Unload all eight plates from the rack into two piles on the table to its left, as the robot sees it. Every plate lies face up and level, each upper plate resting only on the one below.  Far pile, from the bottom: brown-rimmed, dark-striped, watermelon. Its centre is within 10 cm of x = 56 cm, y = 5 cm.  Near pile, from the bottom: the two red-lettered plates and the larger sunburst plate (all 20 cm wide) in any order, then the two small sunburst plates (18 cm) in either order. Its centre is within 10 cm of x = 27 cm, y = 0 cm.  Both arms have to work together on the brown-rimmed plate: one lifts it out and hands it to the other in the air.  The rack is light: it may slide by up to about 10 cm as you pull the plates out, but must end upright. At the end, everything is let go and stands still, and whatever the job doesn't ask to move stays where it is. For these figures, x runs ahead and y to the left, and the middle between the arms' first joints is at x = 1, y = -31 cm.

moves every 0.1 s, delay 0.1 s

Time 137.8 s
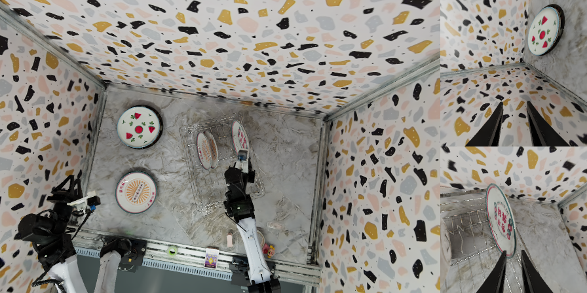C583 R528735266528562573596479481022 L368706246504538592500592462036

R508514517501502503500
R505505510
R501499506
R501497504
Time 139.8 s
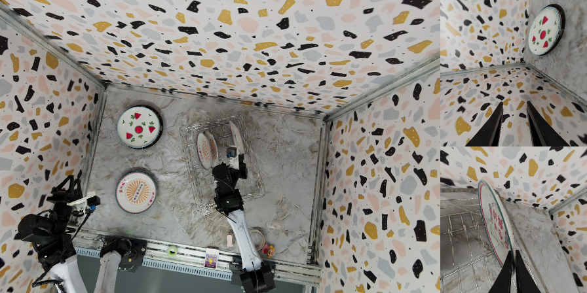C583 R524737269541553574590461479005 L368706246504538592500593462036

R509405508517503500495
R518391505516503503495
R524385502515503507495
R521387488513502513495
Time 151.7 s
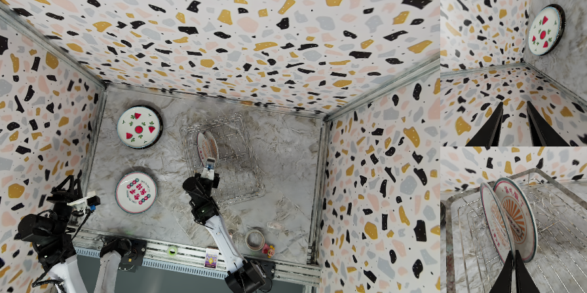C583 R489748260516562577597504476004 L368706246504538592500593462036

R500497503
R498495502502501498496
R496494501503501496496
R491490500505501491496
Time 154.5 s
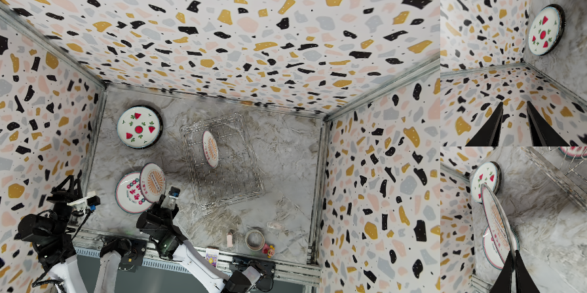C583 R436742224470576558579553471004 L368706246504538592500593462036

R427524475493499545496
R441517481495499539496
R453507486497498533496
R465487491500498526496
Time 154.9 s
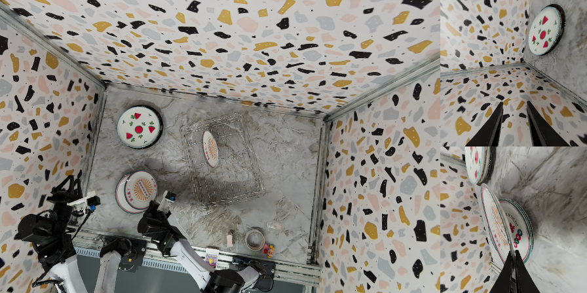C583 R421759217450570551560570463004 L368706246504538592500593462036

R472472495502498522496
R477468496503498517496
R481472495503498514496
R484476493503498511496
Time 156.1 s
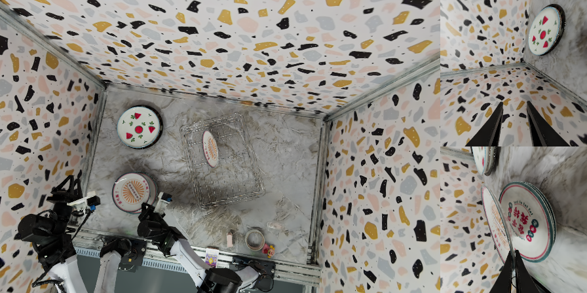C583 R413755215437559551546581463004 L368706246504538592500593462036

R501495501
hold
R501503501
R501503501
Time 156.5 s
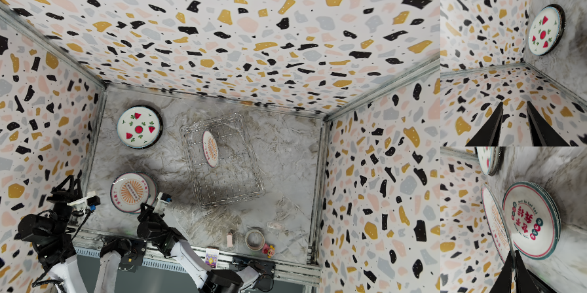C583 R413753215436557551544582464004 L368706246504538592500593462036

R501503500
R501503500
R501503500
R501503500
R500503500
R500503500
R500503500
R500503499
R499508499499500500496
R498514499
R497526498499501502496
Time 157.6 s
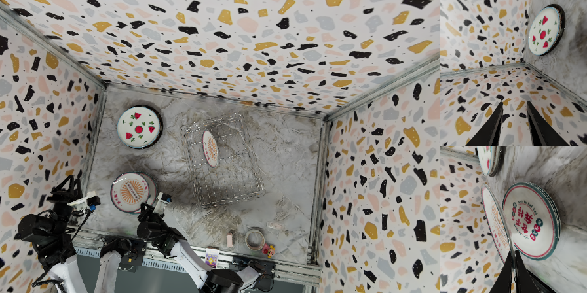C583 R413753215436557552544582464004 L368706246504538592500593462036

R495538497498502504496
R494544498498502504496
R494546499497502503496
R496535501497502502496
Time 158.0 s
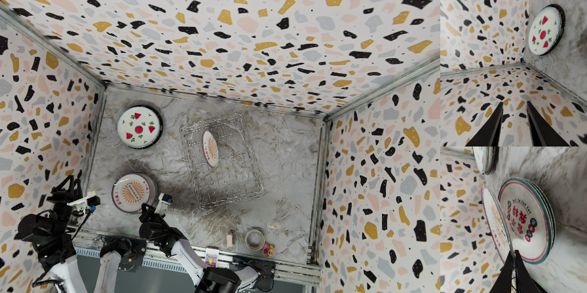C583 R412762214436556552543583463004 L368706246504538592500593462036

R496522502498502503496
R499518501498502501496
R502523499497501499496
R504526498497501497514
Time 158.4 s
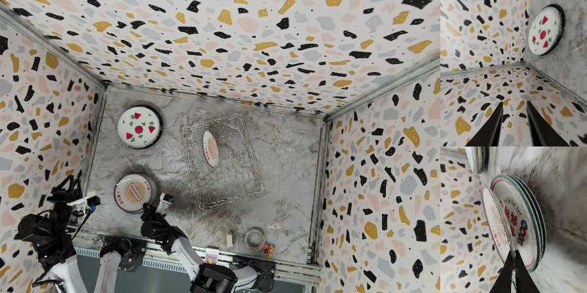C583 R412764214435556552541583463004 L368706246504538592500593462036

R504526498497501497507
R503525498497501497500
R504527498496501496500
R505528498496501496500
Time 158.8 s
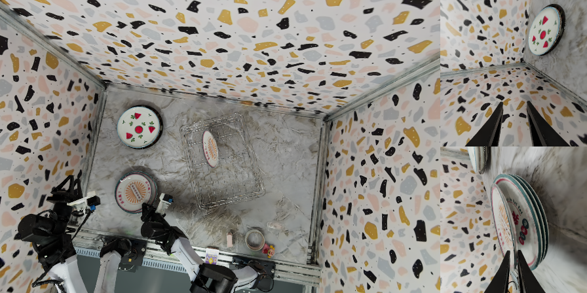C583 R411764214435554553540584463011 L368706246504538592500593462036

R506528498495501495500
R505526498496501496500
R509517495497500496500
R512505492498500497500
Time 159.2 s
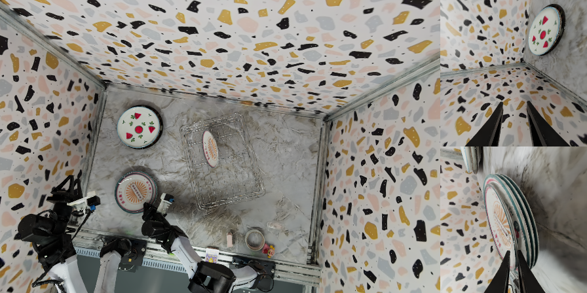C583 R412768214436556552541583462011 L368706246504538592500593462036

R520498486498500497523
R528492480497500496523
R531493479496500492513
R528497482496500489500
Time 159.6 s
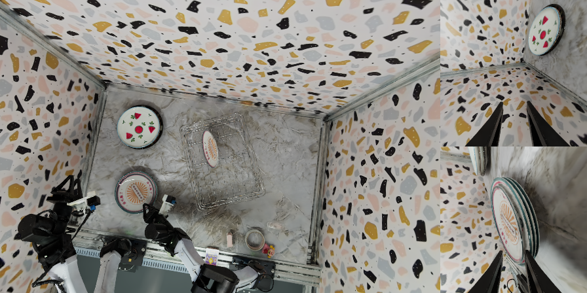C583 R416764211434553553538585462033 L368706246504538592500593462036

R536485491499499482500
R548470498502499478500
R563457510505499472489
R575455521507499467489
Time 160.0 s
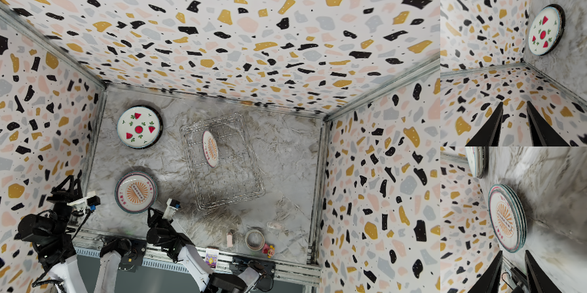C583 R423759209440560553547580463031 L368706246504538592500593462036

R584465533508500462492
R587472536507499460500
R587478535506498459500
R587479535506497459500
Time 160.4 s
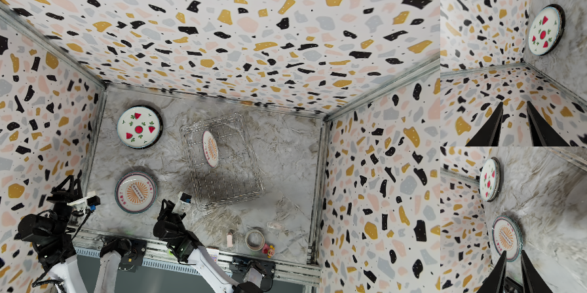C583 R446745224462569562569566470021 L368706246504538592500593462036

R586478536506497460500
R585477537506496460500
R583479540506496461500
R581481542507496461500
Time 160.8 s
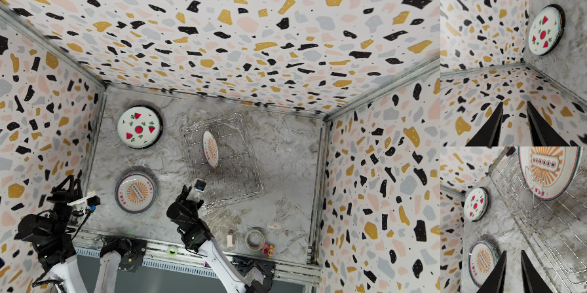C583 R467740237484572567585545473021 L368706246504538592500593462036

R574491543506496461500
R567502543505497461500
R549511535503497467500
R535514527501497474500
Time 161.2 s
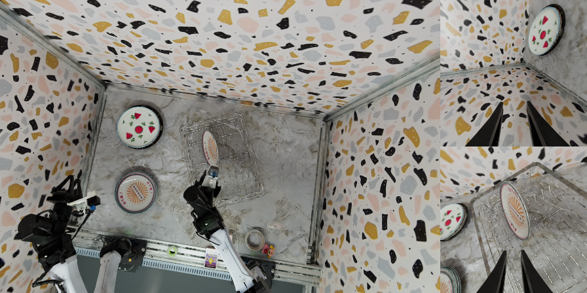C583 R489738252507567574595517476021 L368706246504538592500593462036

R520506514500497483500
R512500506500498489500
R508498501499499493500
R507500500498499495500
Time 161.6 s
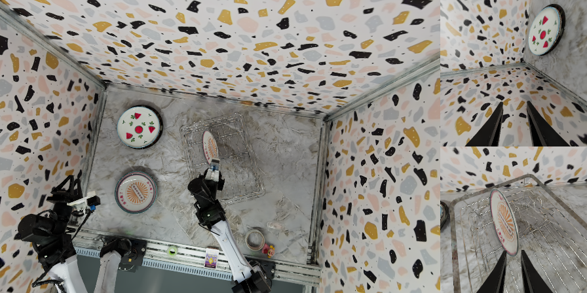C583 R494741258515564576598503479021 L368706246504538592500593462036

R507501499497500496500
R507502498497500497500
R507502498497500497500
R506502498498500498500
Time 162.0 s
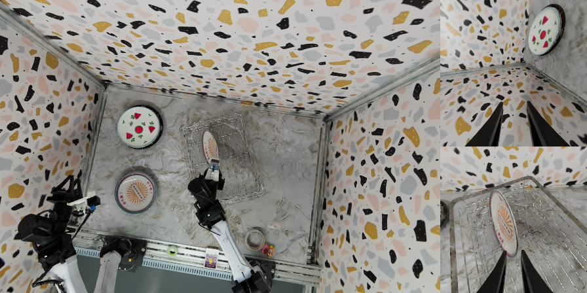C583 R495741258515564576598501479021 L368706246504538592500593462036

R503501498
hold
hold
hold
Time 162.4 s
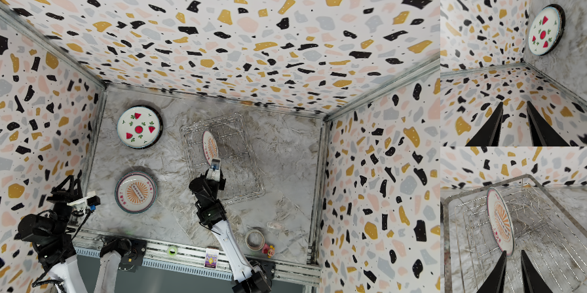C583 R496741258517565574598499479021 L368706246504538592500593462036

hold
R499498500
R499498500
hold
R499498500
R499498500
hold
hold
R500498500
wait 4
R500500504
R501503507500500501500
R502508513
R503513519500500502500
R502518519
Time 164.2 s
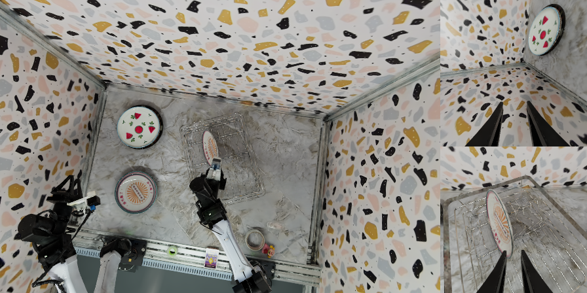C583 R497741259517564575598500478021 L368706246504538592500593462036

R500521516
R497517510497498501500
R496511507
R496508505
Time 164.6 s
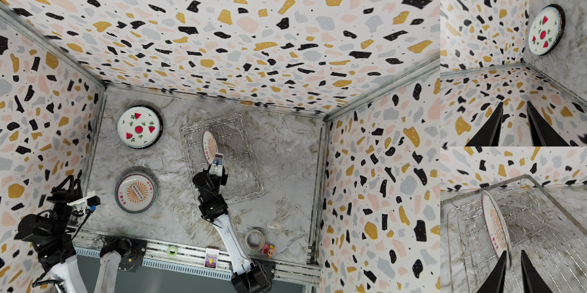C583 R498744263517564575597501478021 L368706246504538592500593462036

R497509504
R498510503498499500479
R498510503498499500479
R499510502498499500493
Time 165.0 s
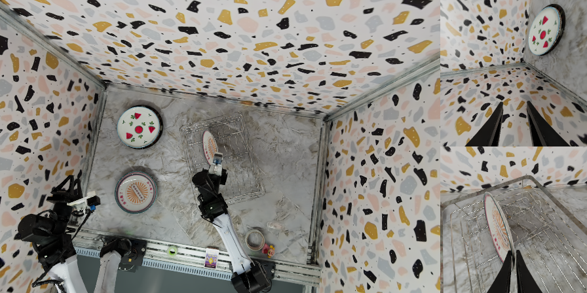C583 R497744263516564575598501479006 L368706246504538592500593462036

R500509501
R500509501
R500509501
R499507499499500499496
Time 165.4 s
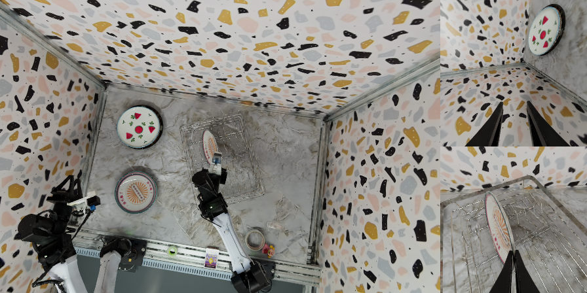C583 R497744264516564575598500479004 L368706246504538592500593462036

R497506498500500497496
R492502496501501492496
R487498495503501487496
R487489495505502483496
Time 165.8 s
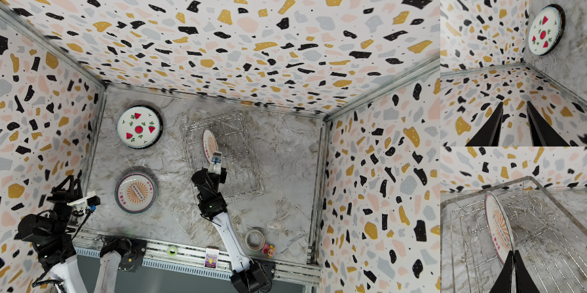C583 R496744265518563576598499478004 L368706246504538592500593462036

R485481493506501482496
R488469494506501484496
R492458495507501486496
R499442497507502489496
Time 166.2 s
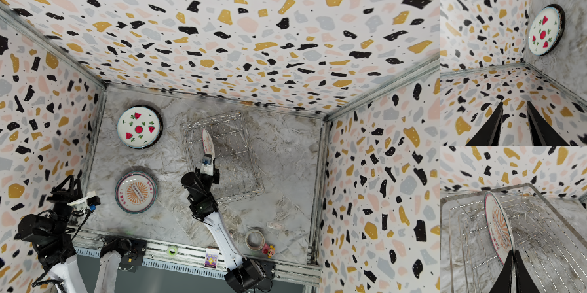C583 R492742265526557578596486478004 L368706246504538592500593462036

R505427498509503492496
R513411501510503498496
R520403501510503502496
R515406491507501511496
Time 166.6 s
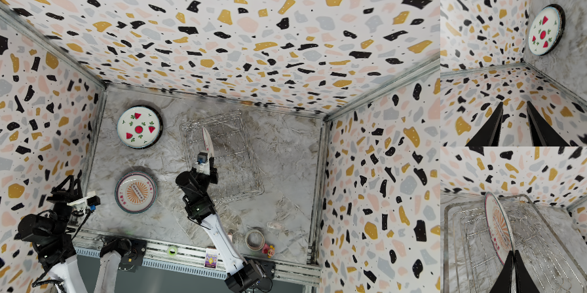C583 R493730265530555578595478479004 L368706246504538592500593462036

R510410483505501518496
R487432466502499526496
R468451452500498531496
R450476443497499533496
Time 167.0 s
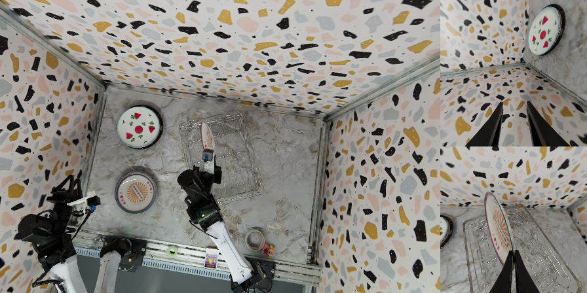C583 R493713265523560577597492478004 L368706246504538592500593462036

R435488440496498535496
R429494443497499537496
R432498447498501537496
R436499452498503537496
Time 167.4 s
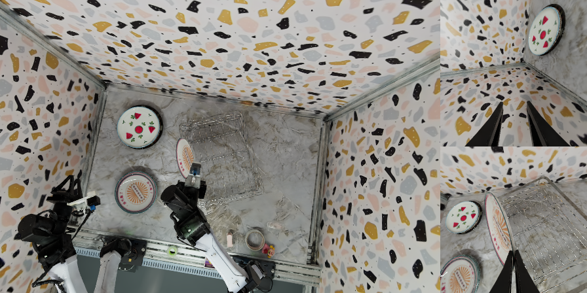C583 R472720248502573569597515481004 L368706246504538592500593462036

R434496458500504539496
R432493463501504540496
R428492464502503541496
R426491466502503542496
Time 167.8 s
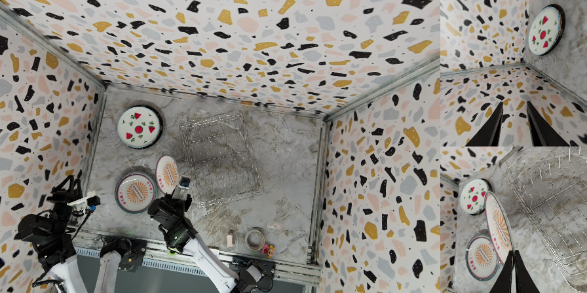C583 R453735234485579559590535475004 L368706246504538592500593462036

R425493469501503542496
R425497472500503543496
R425504474498503543496
R431512478497502541496
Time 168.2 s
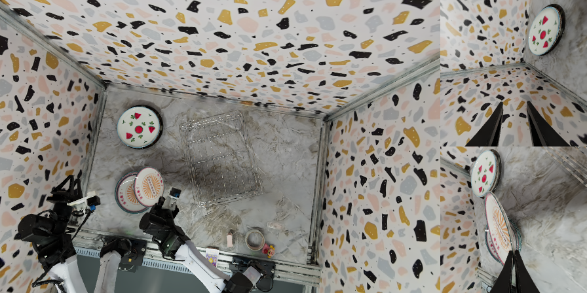C583 R431746221460574554573561469004 L368706246504538592500593462036

R437516481496502538497
R450504488498502533496
R459487494501502530496
R469470499505501524496
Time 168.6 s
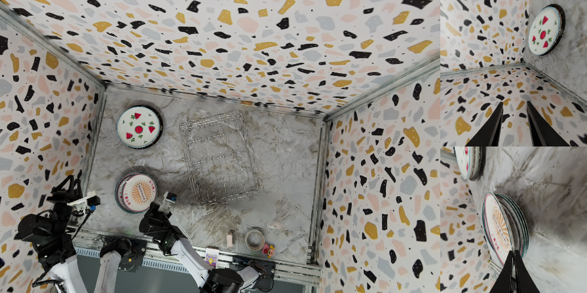C583 R420761215448571548559570461004 L368706246504538592500593462036

R478466499506500518496
R482465499506500514496
R485467498506499512496
R487469498506499510496
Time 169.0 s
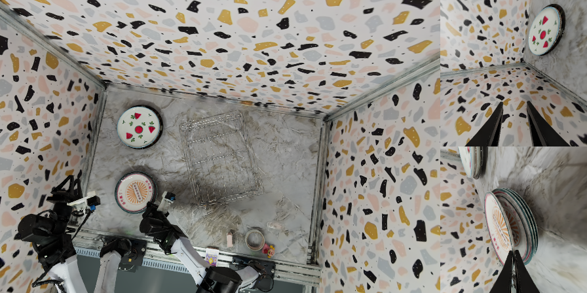C583 R417761216442565549551576459004 L368706246504538592500593462036

R487470498506499510496
R489471498506499509496
R491473500505500508496
R495476502504500506496
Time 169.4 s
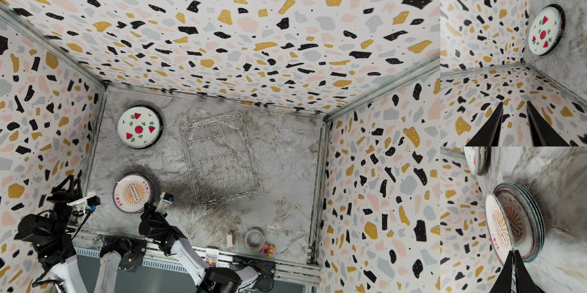C583 R415759214439562549549578461004 L368706246504538592500593462036

R499479503504501504496
R500482503503501503497
R501487503502501502496
R501495502
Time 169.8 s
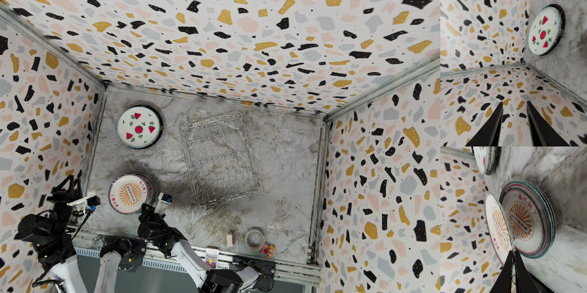C583 R413753215436557551544582464004 L368706246504538592500593462037

R501503501
R501505500
R501505500
R501505500
R501505500
R501505499
R501505499
R501505499
R501505500
R501505500
R500504500
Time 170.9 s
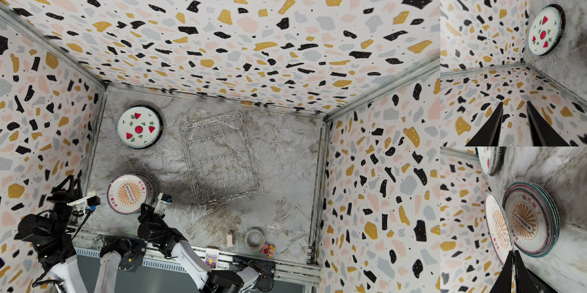C583 R413753215436557551544582464004 L368706246504538592500593462037

R500504499
R500503499
R500503500
R500503500
R500507501
R500512502501499499496
R501523504
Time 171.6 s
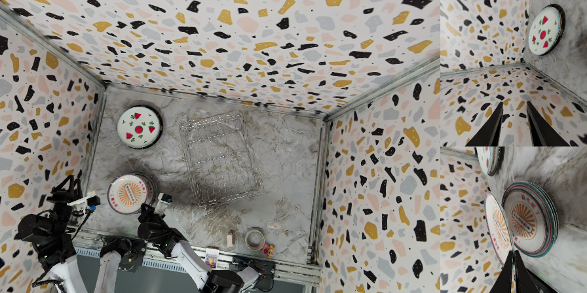C583 R414753215436557551545582464004 L368706246504538592500593462037

R501534505502498499496
R501538505502498499496
R501535506
R499520506
